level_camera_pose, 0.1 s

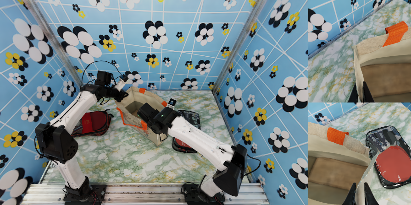R 60 562 348, 25 74 63, 88 11 -47, 14. L -177 566 533, 50 69 53, 73 0 -69, 7. Camera 798, 0 77 64, 100 0 0
R515641337525574563588511453014 L456642383550569553573500431007

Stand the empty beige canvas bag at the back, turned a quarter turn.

R514640337523573564588513454008 L456642383550569553573500431000
